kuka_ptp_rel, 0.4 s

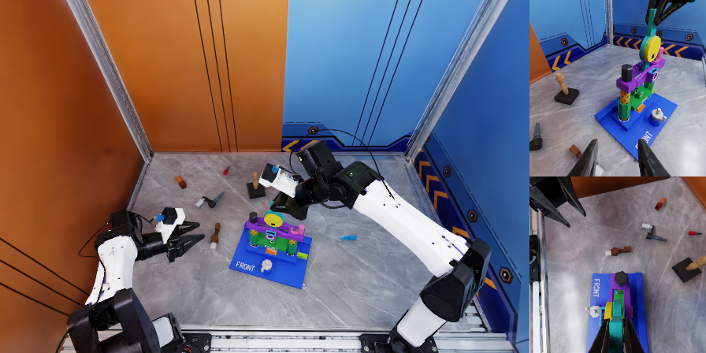R joints 41 96 99 -54 -24 -25, 282 27 277, 18 68 -71, 96 -27 -1, 10. L joints 26 71 46 -57 76 81, 246 244 204, 45 -86 -25, -88 -47 0, 39. Camera -135 49 872, 66 1 -75, 1 -100 -1

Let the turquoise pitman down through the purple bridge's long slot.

R: PTP_REL {A1 -0.22, A2 -0.07, A3 -1.97, A4 1.41, A5 -0.11, A6 -0.24}
R: GRIP(0.0)
L: GRIP(38.4)
